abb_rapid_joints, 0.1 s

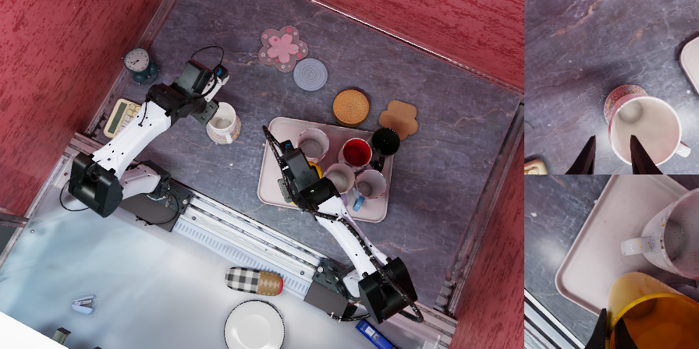R joints 57 83 58 -44 2 8, 180 -38 119, 22 27 -94, 76 -65 -1, 8. L joints -8 67 51 -50 3 6, 262 258 143, 39 -11 -91, -26 -97 0, 34. Camera -53 -59 1299, 17 9 -98, 44 -90 0
T_ROB_R: MoveAbsJ [57.3,83.1,58.3,-44.4,1.8,7.6], vmax, fine, tool0;
T_ROB_R: g_MoveTo 8.4;
T_ROB_L: MoveAbsJ [-8.1,66.9,50.5,-49.6,2.8,6.0], vmax, fine, tool0;
T_ROB_L: g_MoveTo 34.0;

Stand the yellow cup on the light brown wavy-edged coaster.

T_ROB_R: MoveAbsJ [57.9,81.2,60.5,-45.9,3.4,8.8], vmax, fine, tool0;
T_ROB_R: g_MoveTo 2.0;
T_ROB_L: MoveAbsJ [-8.1,67.1,51.8,-50.6,2.6,6.2], vmax, fine, tool0;
